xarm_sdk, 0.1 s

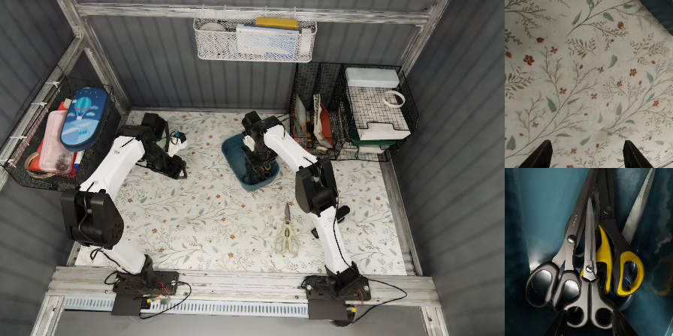R 413 -50 76, 8 6 -99, 54 -84 -1, 37. L 328 231 151, 13 -25 -96, -41 -89 18, 60. Camera -154 -40 963, 53 2 -85, 3 -100 0
right.set_servo_cartesian([413.5, -50.1, 76.0, -179.5, -6.0, 32.4])
right.set_gripper_position(344)
left.set_servo_cartesian([328.0, 231.4, 151.1, 169.5, -12.5, -22.5])
left.set_gripper_position(567)

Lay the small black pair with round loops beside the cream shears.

right.set_servo_cartesian([419.8, -47.0, 72.0, -182.0, -9.1, 32.8])
right.set_gripper_position(340)
left.set_servo_cartesian([328.0, 231.3, 151.2, 169.5, -12.5, -22.5])
left.set_gripper_position(575)
